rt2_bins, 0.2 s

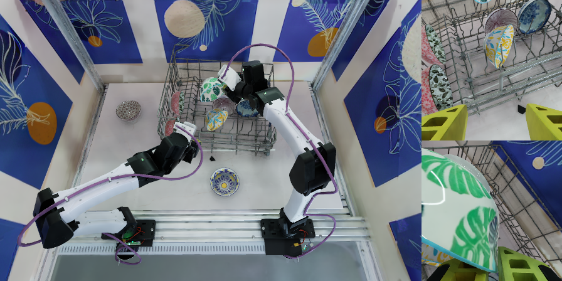R 476 -80 294, 71 48 -52, 70 -59 41, 5. L 270 61 241, 79 -33 -51, -42 -91 -6, 45. Camera -160 -20 960, 51 1 -86, -1 -100 -1

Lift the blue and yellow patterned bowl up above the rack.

0 127 112 123 121 110 127 255 117 119 106 122 165 130 128
